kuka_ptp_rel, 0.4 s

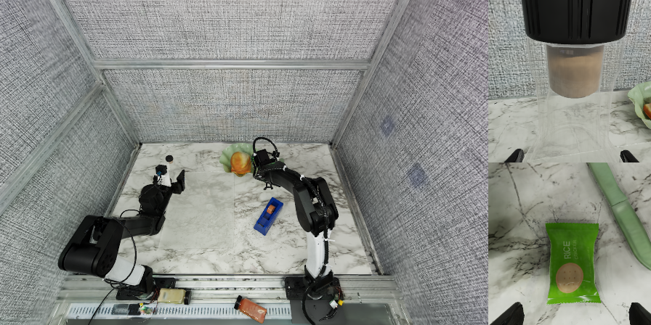R joints 23 116 83 -31 23 38, 461 -183 61, 52 -21 -83, -36 -93 1, 75. L joints -9 87 24 61 -1 0, 409 243 175, 99 -15 -5, -15 -99 0, 67. Camera -125 -50 885, 64 0 -77, 0 -100 0

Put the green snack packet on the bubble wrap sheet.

R: GRIP(74.8)
L: PTP_REL {A1 -0.02, A2 -0.24, A3 -0.05, A4 -0.41, A5 0.03, A6 0.10}
L: GRIP(88.1)
